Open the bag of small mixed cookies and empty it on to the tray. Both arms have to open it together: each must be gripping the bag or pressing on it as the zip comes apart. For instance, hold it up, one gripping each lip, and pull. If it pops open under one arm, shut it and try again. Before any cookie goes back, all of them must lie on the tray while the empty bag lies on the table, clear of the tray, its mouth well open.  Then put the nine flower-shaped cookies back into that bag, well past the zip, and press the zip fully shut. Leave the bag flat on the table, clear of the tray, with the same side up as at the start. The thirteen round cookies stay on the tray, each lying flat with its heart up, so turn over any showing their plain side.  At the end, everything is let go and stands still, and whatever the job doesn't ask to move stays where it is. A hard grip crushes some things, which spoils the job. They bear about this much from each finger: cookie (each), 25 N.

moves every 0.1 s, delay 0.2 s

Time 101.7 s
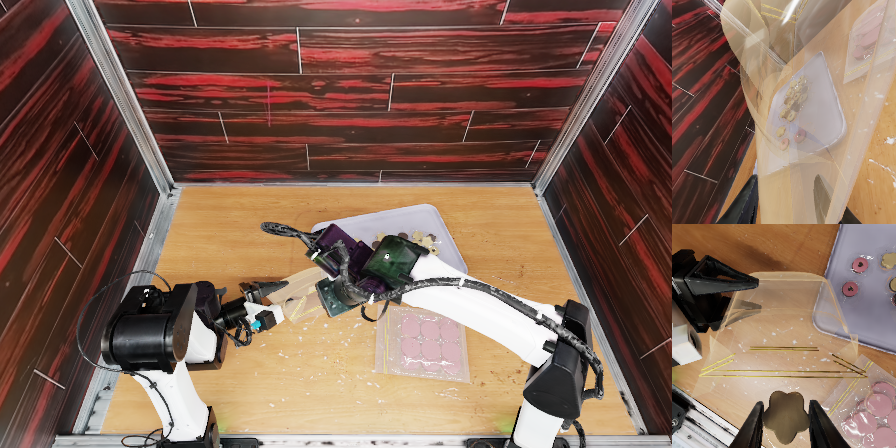C551 R497673345470589534586510549030 L473699362587509548524576440037

R500495499
R500496500
R500496500
R500497500
hold
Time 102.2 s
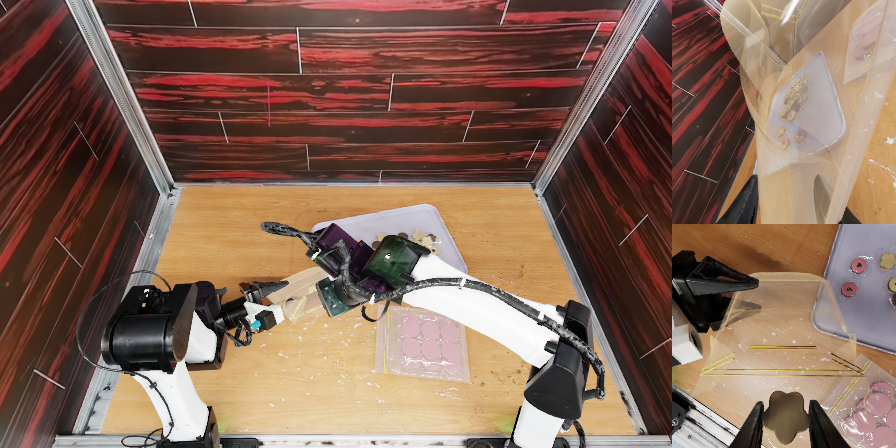C551 R497673345470589534586510549030 L473699362587509548524576440037

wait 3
R494510507500501499500
R488519513
R484526518
R482533522
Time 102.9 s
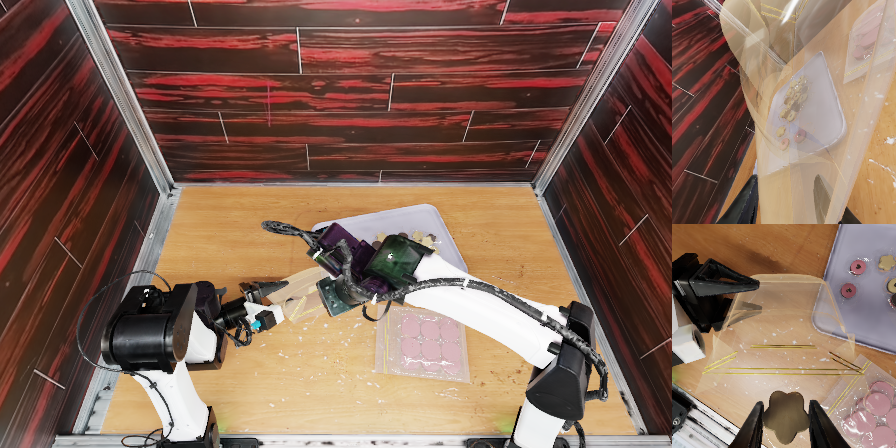C551 R497672345469589535586511549030 L473699362587509548524576440037

R485533520
R488528518
R493521514500501499514
R496517511500500498509
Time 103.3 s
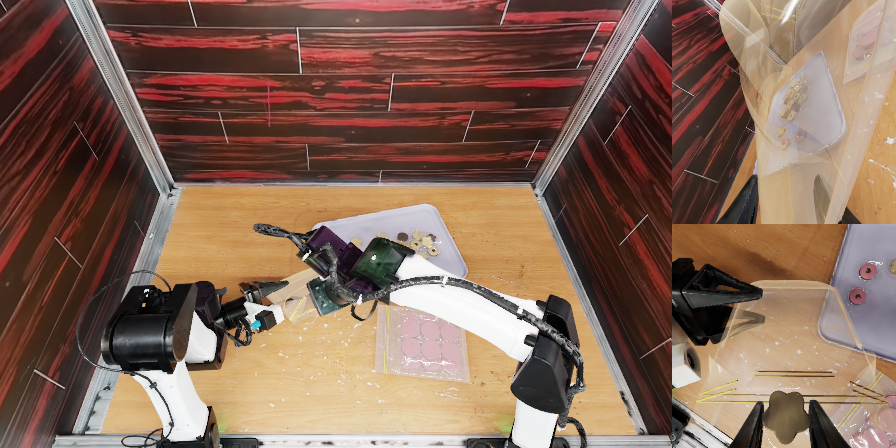C551 R492677348469589535586511549030 L473699362587509548524576440037

R498517508499500498505
R499518507499500497500
R499518506499500497500
R500518506499500496500
